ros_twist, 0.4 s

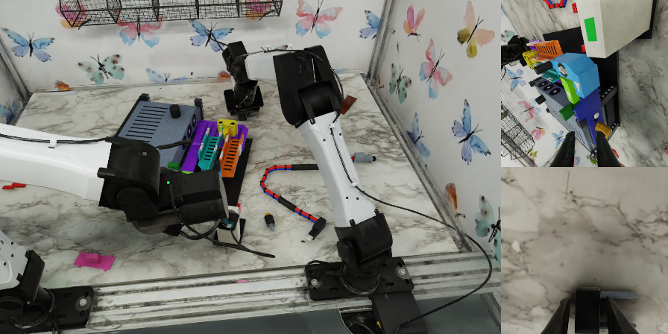R 557 -121 18, 45 5 -89, 13 -99 0, 38. L 130 24 165, 72 -7 -69, -62 38 -69, 22. Camera -307 -70 685, 69 -6 -72, -10 -100 -1

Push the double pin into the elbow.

right_twist: {linear: {x: 0.000, y: -0.001, z: 0.001}, angular: {x: 0.00, y: -0.01, z: 0.02}}
right_gripper: {position: 0.000}
left_twist: {linear: {x: 0.000, y: 0.000, z: 0.000}, angular: {x: 0.00, y: 0.00, z: 0.00}}
left_gripper: {position: 0.022}
